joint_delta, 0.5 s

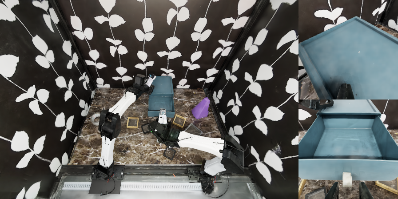R joints 63 88 60 -17 57 38, 295 -35 203, 92 -4 -39, -4 -100 1, 30. L joints -22 122 111 -18 16 10, 551 20 236, 65 -59 -47, -67 -74 1, 0. Camera -113 52 907, 62 -1 -78, 0 -100 1

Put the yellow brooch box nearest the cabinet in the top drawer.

R581638646330552591501 L501511493473494500500
